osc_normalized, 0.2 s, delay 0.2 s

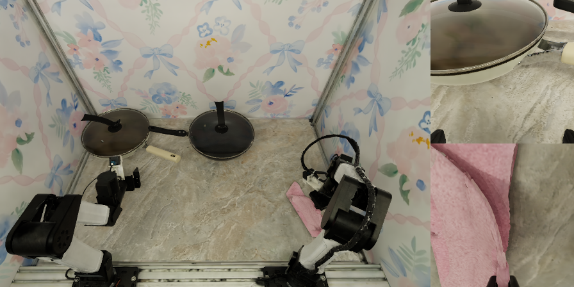R 239 -444 52, 0 -1 -100, 40 -92 1, 8. L 369 319 91, 92 12 -37, 10 -99 -6, 93. Camera -136 -44 875, 64 0 -77, 0 -100 0

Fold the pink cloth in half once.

[0.000, 0.001, 0.003, -0.003, -0.001, 0.004, 1.00, 0.000, 0.000, 0.000, 0.000, 0.000, 0.000, -1.00]
